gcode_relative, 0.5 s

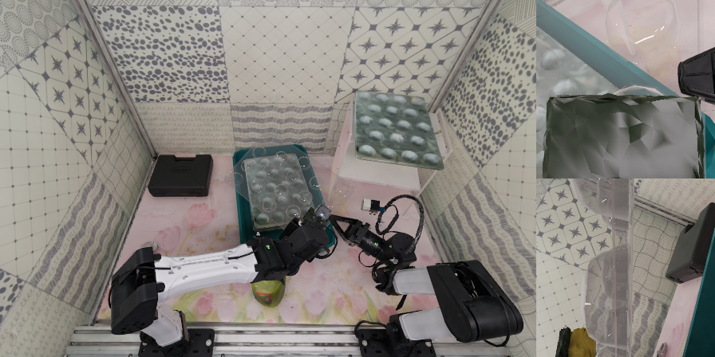R 285 -140 206, 58 80 12, 36 -12 -93, 4. L 248 -62 220, 76 -39 -52, -56 -80 -22, 51. Camera -119 55 884, 64 0 -77, 0 -100 0

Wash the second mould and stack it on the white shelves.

T1 G91 G1 X0.6 Y-0.5 Z0.1 A0.1 B-0.1 C-0.2 S0.0
T2 G91 G1 X44.5 Y-43.2 Z22.8 A-0.2 B0.2 C-0.5 S46.6
